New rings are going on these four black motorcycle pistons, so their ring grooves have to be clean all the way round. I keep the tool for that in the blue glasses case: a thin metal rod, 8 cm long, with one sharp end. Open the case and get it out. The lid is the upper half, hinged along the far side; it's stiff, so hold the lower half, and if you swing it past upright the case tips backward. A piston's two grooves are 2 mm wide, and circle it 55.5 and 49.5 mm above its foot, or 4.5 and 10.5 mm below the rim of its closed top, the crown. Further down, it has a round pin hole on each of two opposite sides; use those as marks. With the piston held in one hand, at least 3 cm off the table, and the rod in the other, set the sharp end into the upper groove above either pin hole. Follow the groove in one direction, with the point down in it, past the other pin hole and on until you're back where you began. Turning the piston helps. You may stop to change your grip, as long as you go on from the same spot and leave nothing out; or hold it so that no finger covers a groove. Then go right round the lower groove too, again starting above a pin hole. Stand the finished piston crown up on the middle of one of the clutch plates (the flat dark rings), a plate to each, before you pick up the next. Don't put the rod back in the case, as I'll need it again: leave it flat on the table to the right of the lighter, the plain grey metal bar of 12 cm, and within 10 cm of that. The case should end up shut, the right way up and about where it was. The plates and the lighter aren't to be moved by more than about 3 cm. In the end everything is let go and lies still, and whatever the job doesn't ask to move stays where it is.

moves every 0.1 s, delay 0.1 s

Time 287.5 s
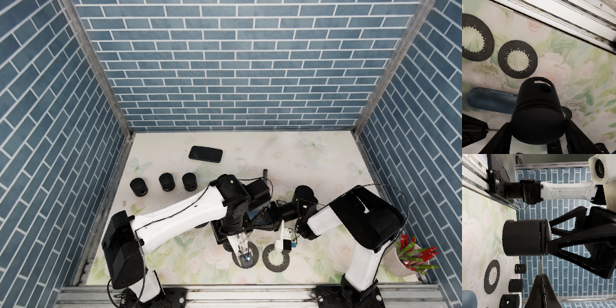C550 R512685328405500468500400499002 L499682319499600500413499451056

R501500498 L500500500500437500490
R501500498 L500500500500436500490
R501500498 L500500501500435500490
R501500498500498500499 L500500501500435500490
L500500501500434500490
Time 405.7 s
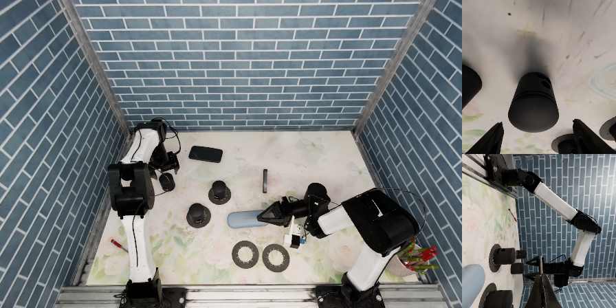C550 R520683334402500478500400500002 L433704391500600498594501535074

L497510499
L497508499
L499506500
L500505499
L500504499
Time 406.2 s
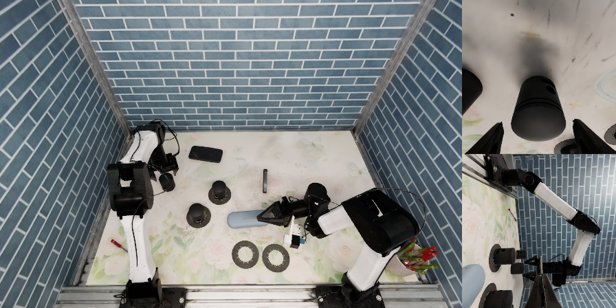C550 R520683334402500478500400500002 L432707391500600498594501535074

L500504498
L500504498
L500502498
hold
L500498501
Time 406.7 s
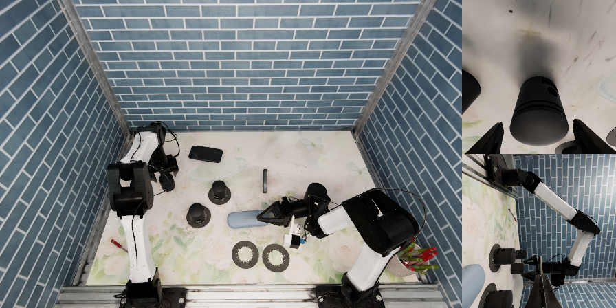C550 R520683334402500478500400500002 L432708390500600498594501534074

L500497500
L500497500
L500497500
L500497500
L500497500
L500497500
L500497500
L500497500500500500493
L500497500501500500493
L500497500
L500497500
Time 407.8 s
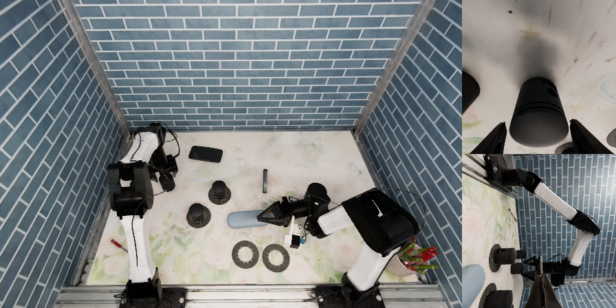C550 R520683334402500478500400500002 L432708390500600498594501534067

L500497500
L500497501
hold
hold
hold
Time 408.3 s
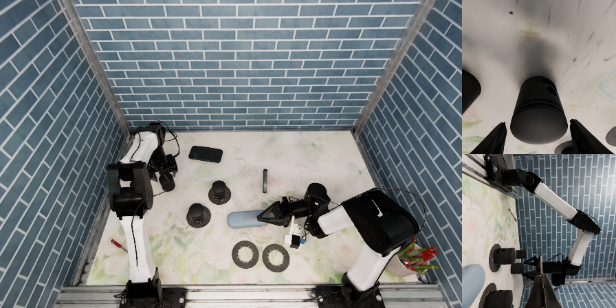C550 R520683334402500478500400500002 L432708390500600498594501534067

hold
L500500500500500500460
L500500500500500500460
L500500500500500500460
L500500500500500500460
L500500500500500500460
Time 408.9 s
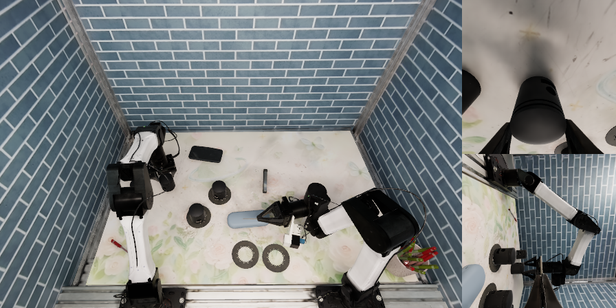C550 R520683334402500478500400500002 L432707390500600498594500534056

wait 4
L501495499
L501491499
L503478496
L506465495
L511453490501507500490
L517446486502513500490
L525454474500526500490
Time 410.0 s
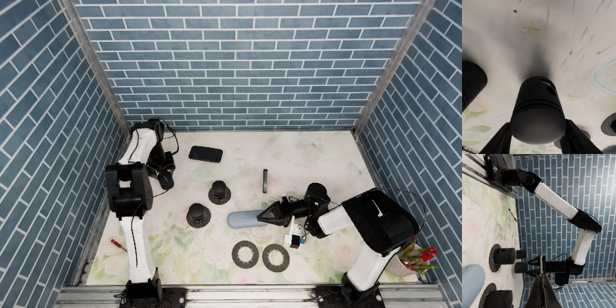C550 R520683334402500478500400500002 L432698388500600499595500532056

L533464468499538500490
L539478460498552501490
L541489455497560501490
L541495455498565501490
L540495460500567500490
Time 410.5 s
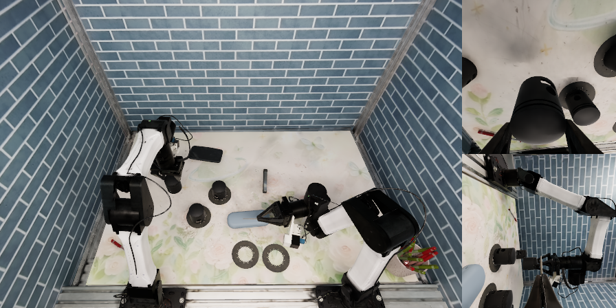C550 R520683334402500478500400500002 L447688372500600497596499473056

L540494464502569500490
L540494465502569499490
L541494465502569499490
L540495464501569500490
L540496463501569500490
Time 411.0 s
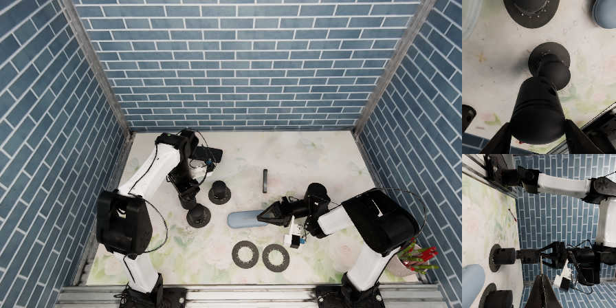C550 R520683334402500478500400500002 L463686356499600498543499410056

L540496462501569500490
L539496462500568500490
L539496462500568500490
L538496460500567500490
L537497458499567501490
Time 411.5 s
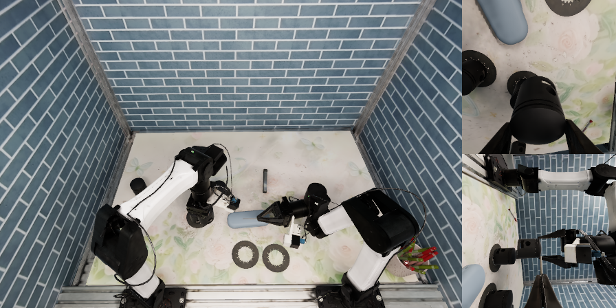C550 R520683334402500478500400500002 L480684340500600500458500409056

L537497458499567501490
L536497458499567502490
R498500497 L532497461499561502490
R497501495500498500499 L528496465499555502490
R493501489500496500499 L521496476499542502490
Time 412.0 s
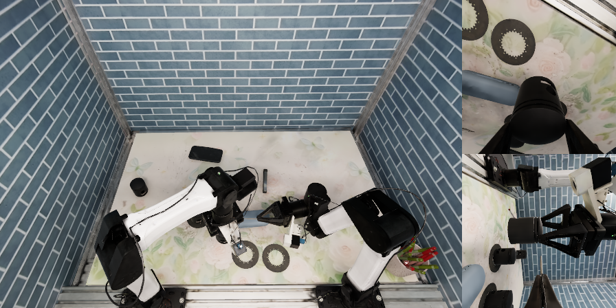C550 R520683334403500478500400500002 L494683324501600500407501462056

R491501484500494500499 L516496484499531502490
R491501485500495500499 L508499493499518502490
R494501488500496500499 L504501496498510503490
R497501493 L502503498498505503490
R499502496 L502503498498503503490
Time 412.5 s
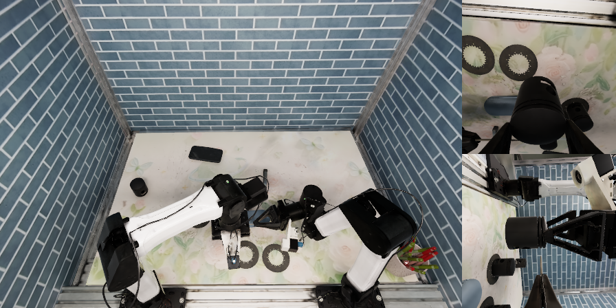C550 R517683329404500471500400500002 L498681320502600501400502492056

R499502497 L502503498498503503490
R500502497 L502503498498502503490
R500502498 L502502499499501503490
R500502498 L502501498
R500502498
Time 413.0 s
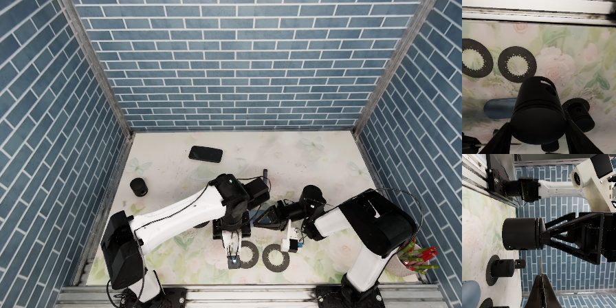C550 R517683329404500471500400500002 L499682320500600500400499495056

R500502498
R500502498
hold
hold
hold
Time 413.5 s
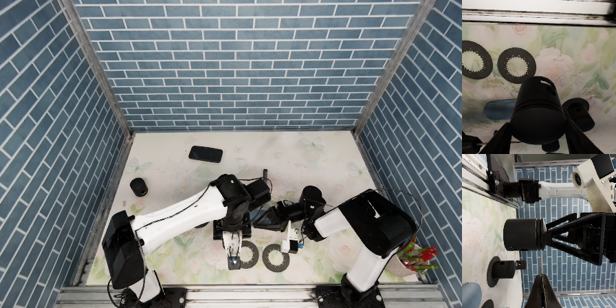C550 R517683328404500471500400500002 L499682319499600500400499495056

hold
R498500498 L500500501500497500490
R496500496500499500499 L500500501500495500490
R496500495 L500500500500494500490
R496500496500498500499 L500501500500496500490
R497500496
R498500497
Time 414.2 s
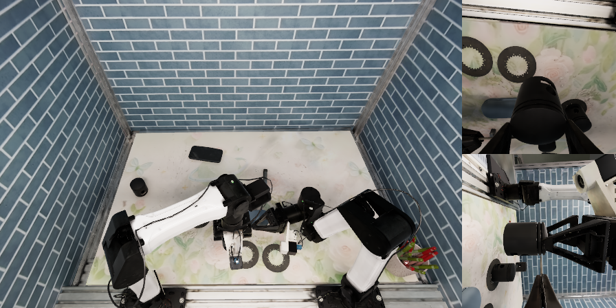C550 R515683327405500470500400500002 L498682319499600500401499490056

R499500498
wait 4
R500498499
R500497499
R500497499
R500497499
R500498499
R499499499
hold
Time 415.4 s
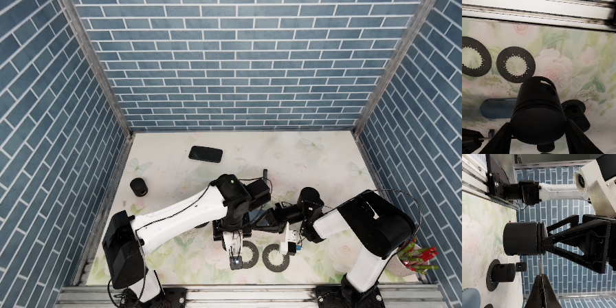C550 R515683326405500470499400500002 L498682319498600499401498490056

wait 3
R500498499
R500497499
R500496499
R500497499
R500499500
R500500500
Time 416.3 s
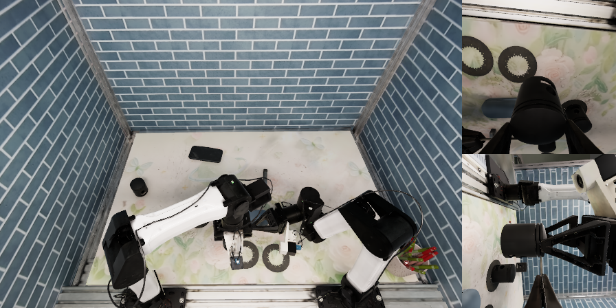C550 R515683326405501470499400501002 L499682319499600500401499490056

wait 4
R499500499 L499500500499491500490
R499501498501498501499 L499500500499482500490
R499501498 L499500499499465500490
R500500498 L499499500500451500490
R501500497 L498500500500442501490
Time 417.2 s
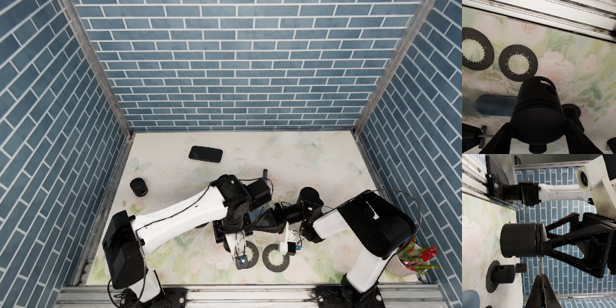C550 R515683326405500470499400501002 L499682319500600499404499472056

R502500497501498500499 L498500501500437501490
R502500497 L497500501500434501490
R502500496501497500499 L497500501500433501490
R502500496 L497500501500433501490
R502500497 L497499502500433501490
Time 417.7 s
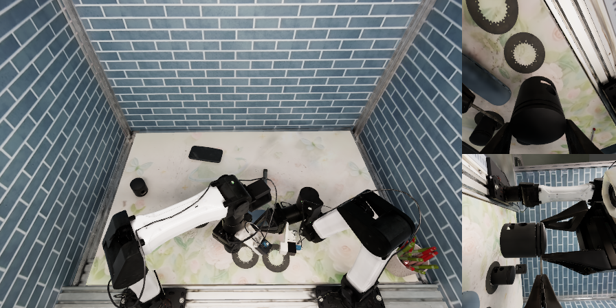C550 R515683326405500468499400501002 L499682318500600498454499411056

R502500497 L497499502501432501490
R503499497 L497499502501432502490
R503499498 L497499502501432502490
R503500498 L497499503501432502490
R503500499501499501499 L497499503501432502490
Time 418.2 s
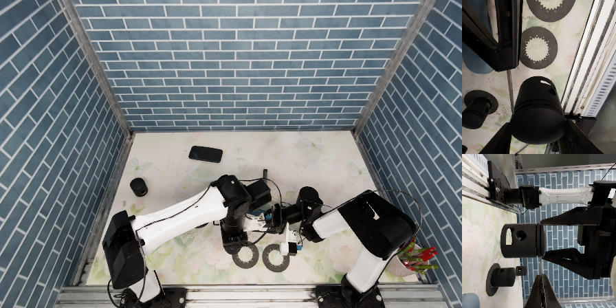C550 R515683325406501467499400501002 L500682318500600497531498405056

R503500499 L497499503501432502490
R503500499 L497499504502432502490
R503500499 L497499504502432502490
R503500500 L497499504502432502490
R503500499501499501499 L496499504502432502490
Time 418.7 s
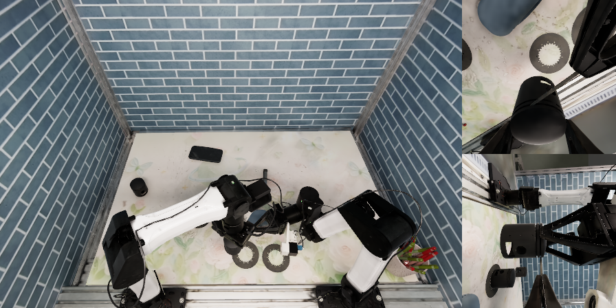C550 R515683325406500466499400501002 L500682317500600497586498449056

R502500499 L496499504502432502490
R502500499 L495500504501432503490
L495500504501441503490
L494500504502450503490
L494500504502467503490
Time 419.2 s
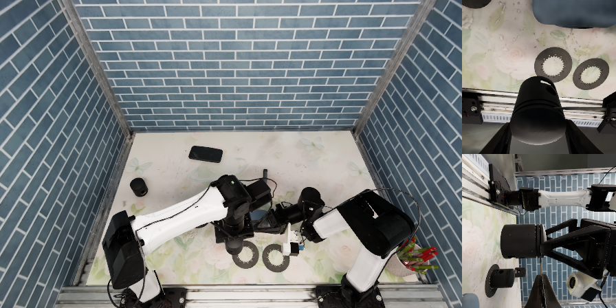C550 R516683325406500465500400500002 L501682318502600497596499526056

L494500504502479503490
L493500505502488503490
L493500505502493503490
L493500505502496503490
L493500505502497503490
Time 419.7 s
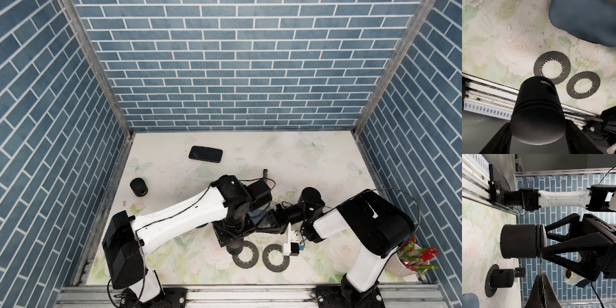C550 R516683325406500465500400500002 L501682317502600497591500541056

L493500505502497503490
L493500504502498503490
L493500504502499503490
L495500504502500503490
L497500503
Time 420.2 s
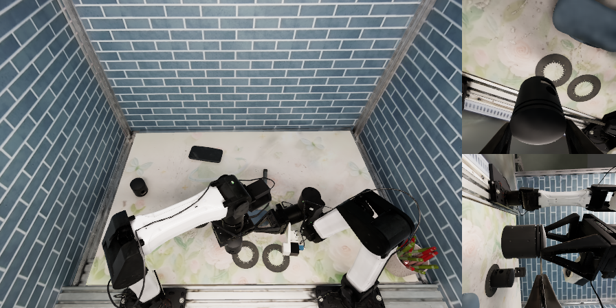C550 R516683325406500465500400500002 L500682318500600497590501543056

hold
L502500500
L503500499
L504500499
L503500499
L503500499
L503500499
L503500499
L503500499
R502500508499504499499 L503500499
R505500516500508499499 L503500499
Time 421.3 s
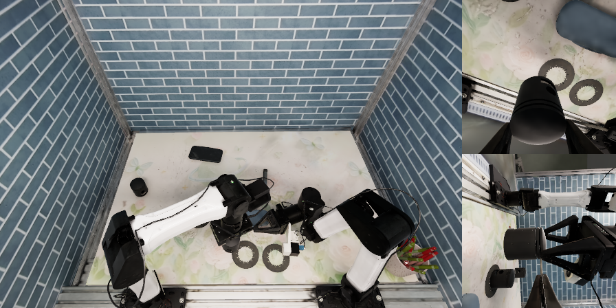C550 R516683324406500465500400499002 L498682319498600499590502544056

R511500519500512499499 L503500504499503498490
R517501521500514500499 L502500508499505499490
R519501519500519500499 L498500514498509500490
R518503518501523500499 L497500518498513501490
R514502517502529500499 L498498525499519500490
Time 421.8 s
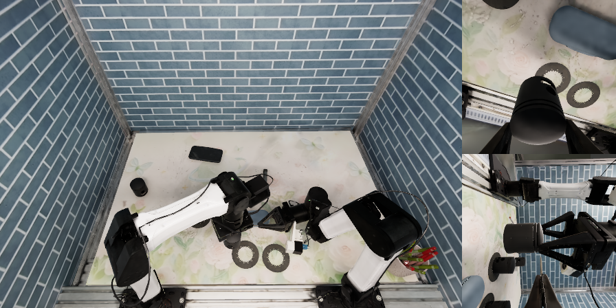C550 R521683328403500475500400498002 L499683323499600500592501540056

R510501519504535500499 L498497530499524500490
R505502521504538500499 L498497532499528500490
R502502524505540500499 L497497531498530500490
R498502525505541500499 L496497528498532500490
R499502527506543499499 L496497526498534500490
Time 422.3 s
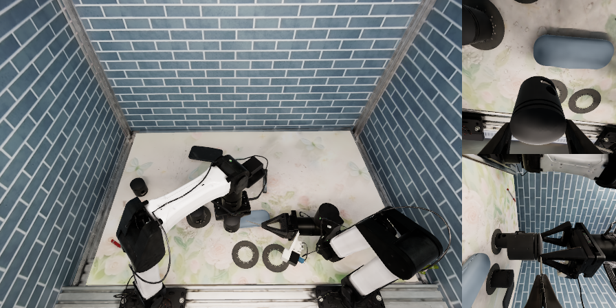C550 R522684328401501511498400494002 L499684339500600500599500511056

R499501528506544499499 L496497524498535501490
R500500530506545499499 L496497522498536501490
R501501532506545498499 L496498520497537501490
R503501533506546498499 L495498519497537501490
R504502533505546498499 L495497518497537501490
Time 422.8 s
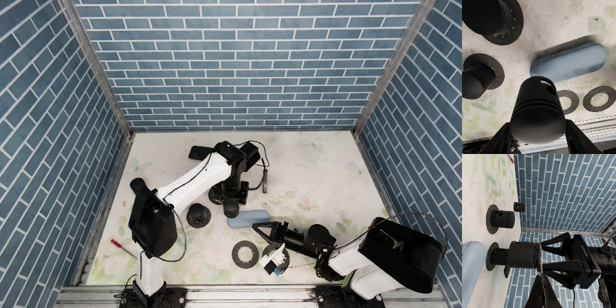C550 R515685329411503546491401488002 L499685351500600501596500471056

R502499534505546498499 L495497517497538501490
R501494533506546499499 L496497514497538501490
R502493531506545499499 L496497513497539501490
R503498528505544498499 L497497511497539501490
R503501526504543497499 L496497511497539501490
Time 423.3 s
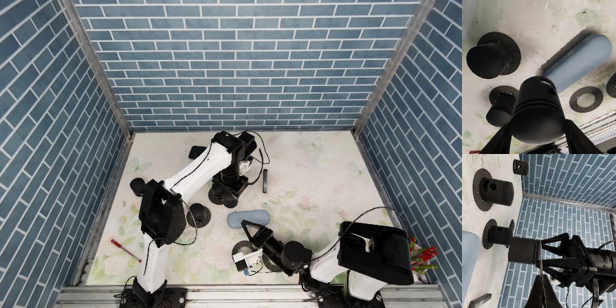C550 R507685333436501577482402487002 L498685360500600501574501433056

R502503524503541496499 L496497510497539501490
R501505521502540495499 L496497508497540501490
R500507521501539493499 L497497507497540501490
R499510520500538492499 L497497505497540501490
R501511520499534492499 L497498503497537501490
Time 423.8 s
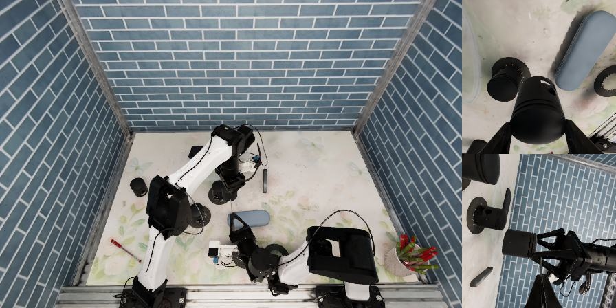C550 R498684339471498596476403491002 L498685367499600502536502407056

R503512519499530491499 L497498500497533501490
R507512518499525491499 L497498498497527500490
R508512517499521492499 L498497497497522500490
R510511515499515494499 L499497496497514500490
R512510515499511495499 L499497496497508500490
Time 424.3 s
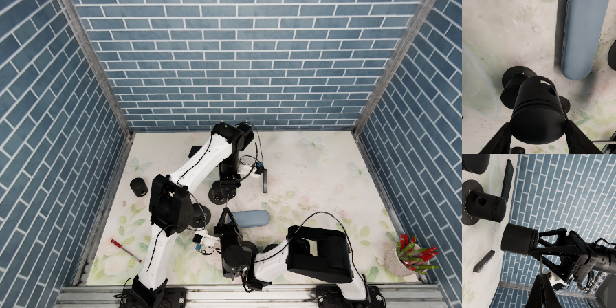C550 R494684344493499600470405497002 L497685369499600502505502400056

R512509511499509496499 L499497495497504500490
R510509508499507497499 L499497494497502499490
R509508506499507497499 L499497494497501499490
R508508506499506498499 L499497494497501499490
R508508506499506498499 L499497494497500499490
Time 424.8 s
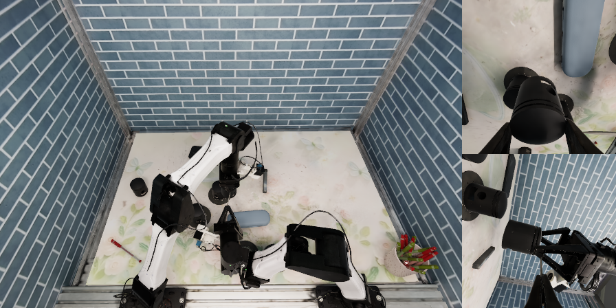C550 R495685346495500600468405498002 L497685368498600501501501400056

R508507506499506499499 L500497495
R507507505500505499499 L501498497
R505506503500504499499 L502499498
R503503501
R501498500
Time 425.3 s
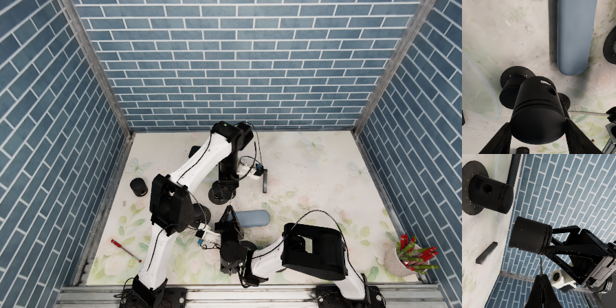C550 R497688347501500600465406501002 L497685367499600499501499400056

R500495500
R500496500
R500497500
R500498500
hold
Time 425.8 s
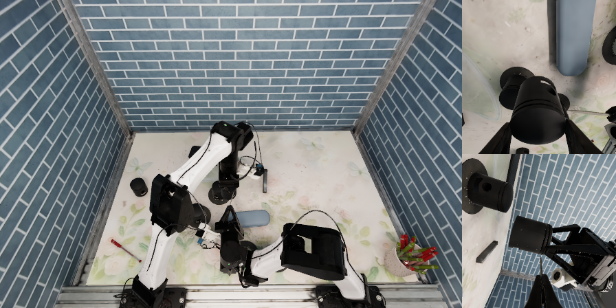C550 R498687347501500600466406500002 L497685367499600499501499400056

hold
hold
R500499500 L500500500500493500490
R500498500 L500500500500486500490
R499498503500499500499 L500500500500487500490
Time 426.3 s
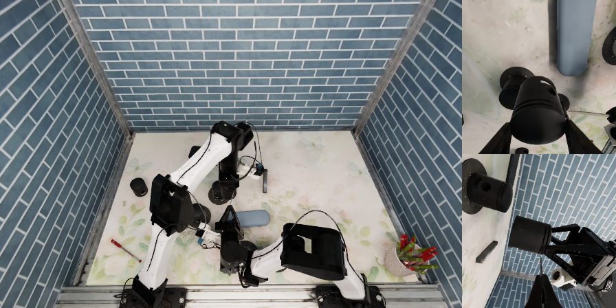C550 R498687347501500600466406500002 L497685367499600499504499400056

R498499506500498500499 L500500500500491500490
R498499506 L500500500500494500490
R497499505500497500499 L500500500500496500490
R496499503500497500499
R496499502500497500499
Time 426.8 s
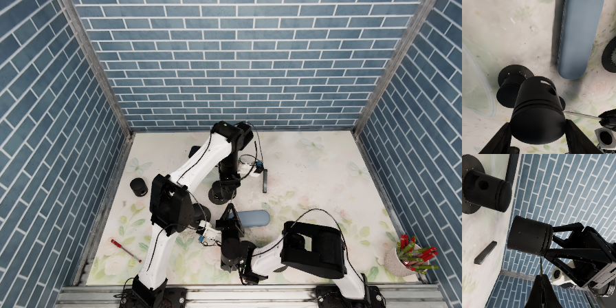C550 R498687349502500600466406500002 L497685367499600499512499401056

R496499501500497500499
R496499500
R496499500
R496499500
R497499500
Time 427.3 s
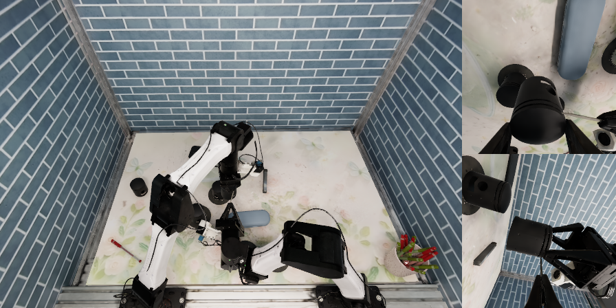C550 R498687349501500600466406500002 L497685367499600499514499401056

R497500500
R498500500
hold
hold
hold
